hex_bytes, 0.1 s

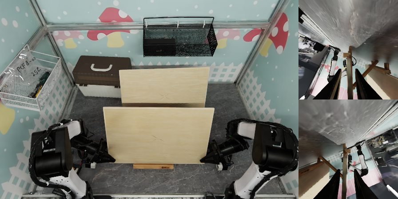R 247 788 302, -88 44 -19, -1 -41 -91, 32. L -165 792 305, 82 54 -19, -2 37 93, 33. Camera 880, 0 77 64, 100 0 0

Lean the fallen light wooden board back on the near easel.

8077FF7EA8138017FEA478088017F0800800800A4B
